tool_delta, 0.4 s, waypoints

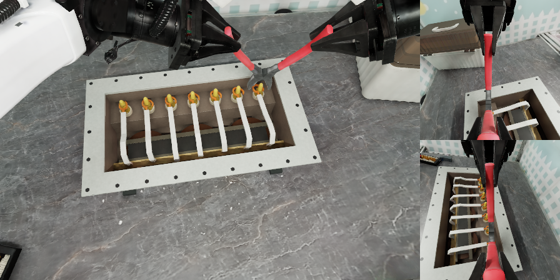R 169 308 313, -87 49 9, 0 -18 98, 15. L 35 312 313, 93 37 8, 1 18 -98, 15. Camera 565, 1 91 42, 100 -1 0

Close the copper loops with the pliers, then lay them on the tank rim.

R489498506501501500485 L487501505499500500485
